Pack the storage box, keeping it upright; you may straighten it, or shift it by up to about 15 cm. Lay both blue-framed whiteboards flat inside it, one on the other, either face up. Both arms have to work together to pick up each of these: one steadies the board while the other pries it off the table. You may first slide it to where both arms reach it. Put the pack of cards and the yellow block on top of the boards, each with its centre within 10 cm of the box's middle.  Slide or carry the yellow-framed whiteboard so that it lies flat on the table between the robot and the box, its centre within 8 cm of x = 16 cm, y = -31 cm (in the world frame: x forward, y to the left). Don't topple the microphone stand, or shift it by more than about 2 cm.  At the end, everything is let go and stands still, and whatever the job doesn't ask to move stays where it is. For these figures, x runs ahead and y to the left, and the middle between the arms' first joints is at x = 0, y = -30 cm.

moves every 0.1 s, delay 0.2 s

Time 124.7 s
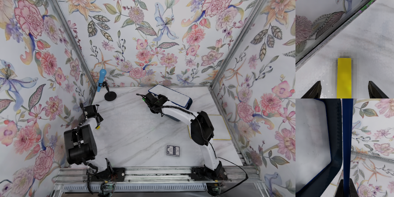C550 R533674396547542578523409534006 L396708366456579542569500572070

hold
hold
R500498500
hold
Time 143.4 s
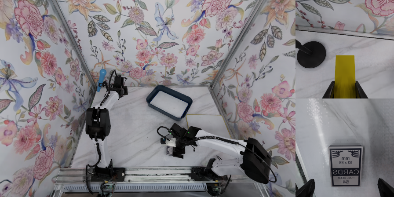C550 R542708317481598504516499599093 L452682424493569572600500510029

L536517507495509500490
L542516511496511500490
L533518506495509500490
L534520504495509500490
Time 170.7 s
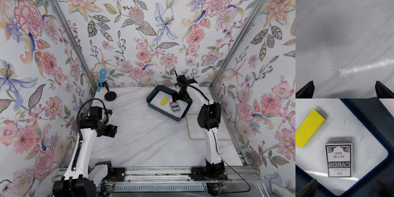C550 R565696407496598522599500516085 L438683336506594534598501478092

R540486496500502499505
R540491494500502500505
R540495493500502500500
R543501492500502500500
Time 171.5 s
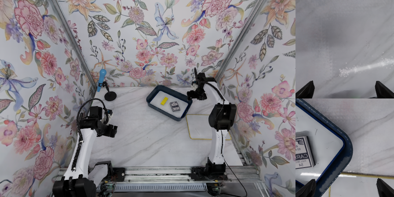C550 R594692404499597522600500504090 L438683336506594534598501478092

R536513492503502500500
R535517494503502500500
R533521494504501499500
R529523494503501499500
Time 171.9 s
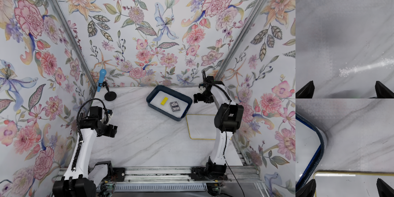C550 R606697401500597522600500499090 L438683336506594534598501478092

R524528493503500499500
R520528496504500500500
R516526497504500500500
R512522500505499500500
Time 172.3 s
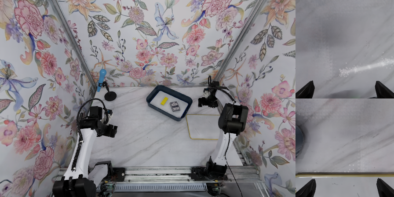C550 R615706396501598522600500496090 L438683336506594534598501478092

R508518502505499499500
R505516502504499499500
R503512502503499500500
R503510503503499500500
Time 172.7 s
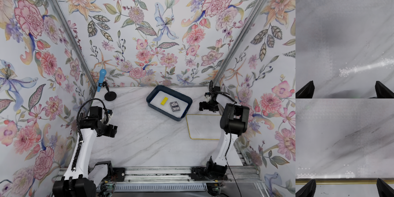C550 R617714394501597523600500496090 L438683336506594534598501478092

R503511502
R502513500
R502512499
R501513499
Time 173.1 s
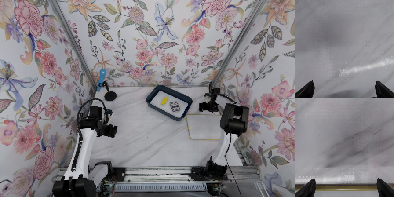C550 R618715395502597526600499496090 L438683336506594534598501478092

R501515498
R501515498
R501514497
R501512497
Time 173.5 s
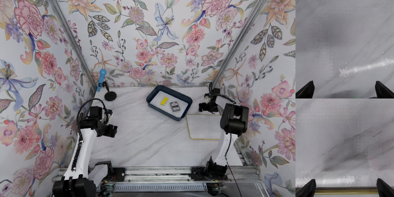C550 R618717396502596527600499496090 L438683336506594534598501478092

R501512496
R501512496
R500512496
R500510497
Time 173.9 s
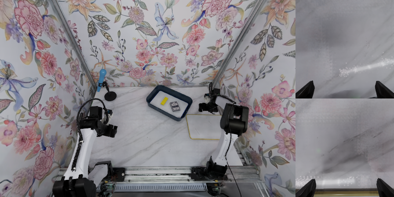C550 R618717396502596528600499496090 L438683336506594534598501478092

R499509498
R499505498
hold
hold
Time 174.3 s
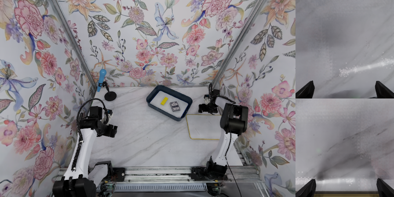C550 R618720395501597526600500496090 L438683336506594534598501478092

hold
R500500498
R499500496
R498501489
R498499484
R498499476
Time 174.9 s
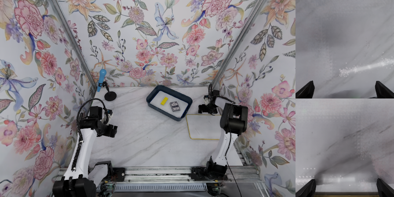C550 R618720394500596526600501496090 L438683336506594534598501478092

R498499471
R499499467
R499499466497501499500
R499499465496502499500
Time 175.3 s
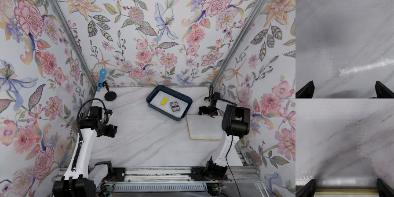C550 R617720388500596530600501497090 L438683336506594534598501478092

R499499466496502499500
R499499466497502499500
R499499465497502499500
R499499465497502499500
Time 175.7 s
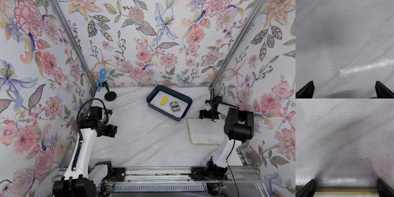C550 R617720381501596529600501496090 L438683336506594534598501478092

R499500466497502499500
R499500466497502499500
R499500466496502500500
R499500465496501500500
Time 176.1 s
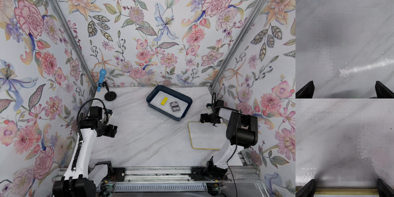C550 R616720371501595530600501494090 L438683336506594534598501478092

R499500465496501499500
R498500465496501499500
R498500466496501499500
R499500479497500500500
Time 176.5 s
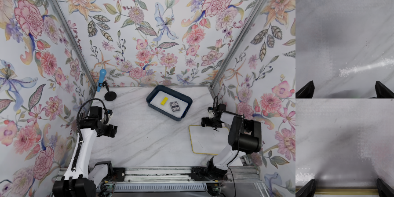C550 R616720363501596529600501493090 L438683336506594534598501478092

R500499490497500499500
R500499500497500499500
R501499504497500499500
R501496507
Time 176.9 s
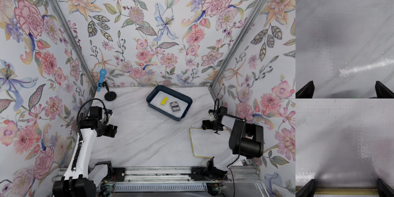C550 R616720360501596529600501493090 L438683336506594534598501478092

R502493507
R501485506
R500478506
R500468506
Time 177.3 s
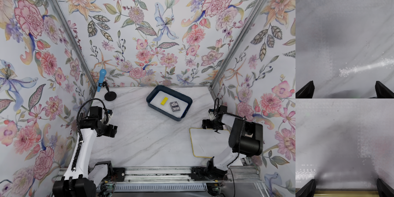C550 R617720361501597526600501493090 L438683336506594534598501478092

R500461505
R499467502
R499475501
R498485499
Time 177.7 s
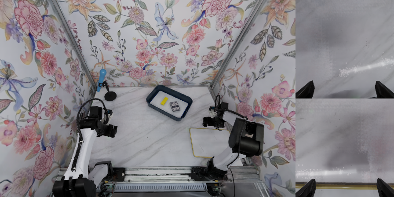C550 R617712363501597526600501493090 L438683336506594534598501478092

R499488500
R500488502
R500488503
R501488504502501498500
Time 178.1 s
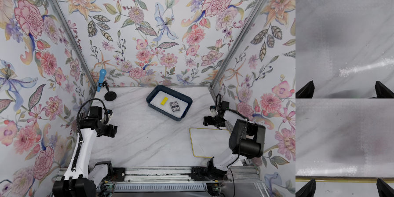C550 R616712362500597524600501494090 L438683336506594534598501478092

R501490504
R501495502
hold
hold
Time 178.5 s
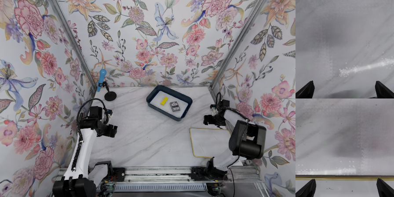C550 R617709363502597526600500493090 L438683336506594534598501478092

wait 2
R500499499
R501497499
R505492496500497498489
R509488494500494497489
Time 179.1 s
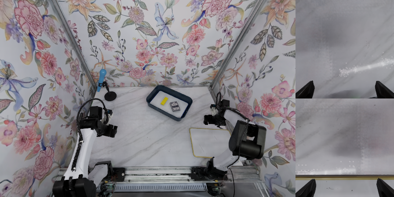C550 R616709363502597525600500493088 L438683336506594534598501478092

R516483490499490494478
R522481486498486491484
R527484479496483489479
R527487473494479488486
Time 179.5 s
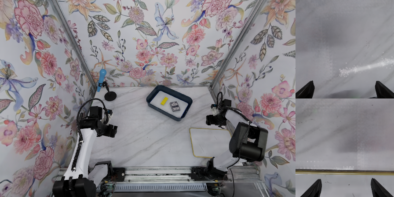C550 R620704360505597525600494500062 L438683336506594534598501478092

R527491470492477487483
R526494468491475487489
R524499466489475488485
R523503463488474488490
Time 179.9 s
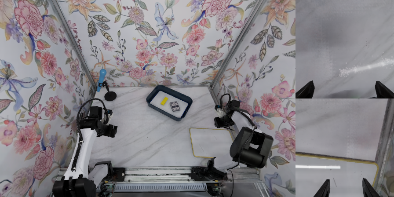C550 R628700354512596523597484516042 L438683336506594534598501478092

R521507462486474489487
R520509462485474490492
R520509465485474491489
R520510465485474492492
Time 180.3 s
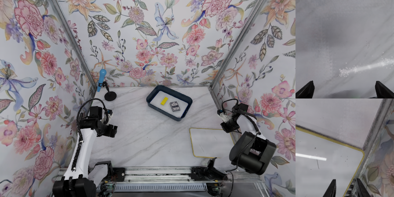C550 R637699343521596517588474540024 L438683336506594534598501478092

R520511467484474493489
R521512469484474493493
R524515473483474494492
R527518476483474495495
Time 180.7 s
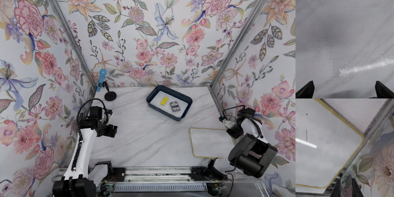C550 R643700335525596510577473558012 L438683336506594534598501478092

R529523483484476496500
R529529487485478497500
R525533493488482498495
R520533495491486499495
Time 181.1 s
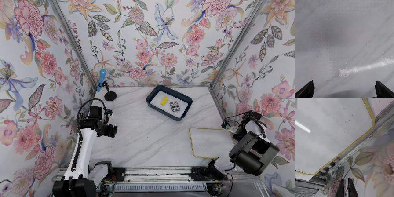C550 R653705329529596502561480577003 L438683336506594534598501478092

R513528496494490500500
R508525497496494500500
R504523496497496500500
R501524495497497501500
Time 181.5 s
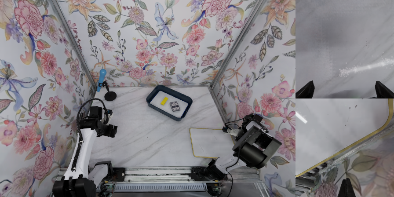C550 R657711330531595501554481582000 L438683336506594534598501478092

R499523494496498502500
R499521494497498502500
R499520494497498502500
R498518494497498502500
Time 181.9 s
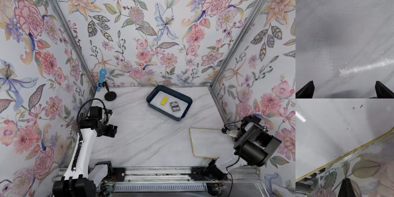C550 R658714330532595501553481583000 L438683336506594534598501478092

R498518493497499502500
R498519493497499502500
R497518492496499503500
R497517492496499503500
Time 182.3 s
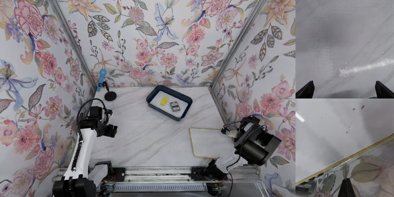C550 R658716330532595502553481583000 L438683336506594534598501478092

R497514492496499503500
R497512492497499502500
R496512492496499503500
R496512492496499503500
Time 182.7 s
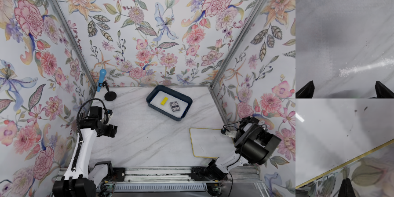C550 R658717330532595502553481583000 L438683336506594534598501478092

R497510493497499503500
R498506495
R499503497
hold
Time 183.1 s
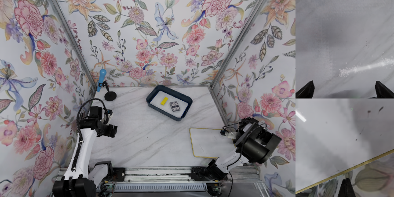C550 R658720329530595499553484584000 L438683336506594534598501478092

hold
hold
hold
R497500501
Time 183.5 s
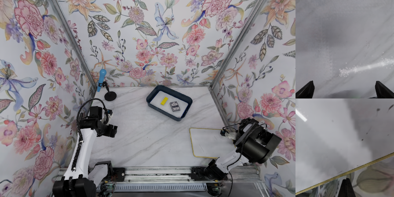C550 R657720328530595499552484584000 L438683336506594534598501478092

R494500500
R487500501499498500500
R482499502499497500500
R479496504499493500500
R476495504498491501500
R474497502497490501500
